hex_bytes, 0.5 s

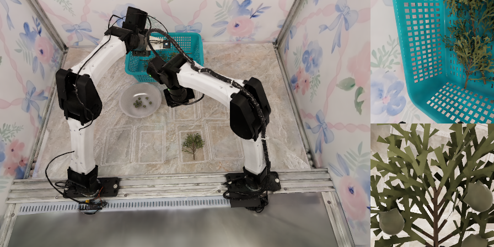R -11 707 466, 12 96 24, 95 -18 25, 6. L -166 650 720, 8 71 70, -6 70 -71, 42. Camera 838, 0 89 46, 100 0 0

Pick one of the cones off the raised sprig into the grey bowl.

7FB7FE79C5E3A724ADFFF8CE9E35A870E79237F8D5
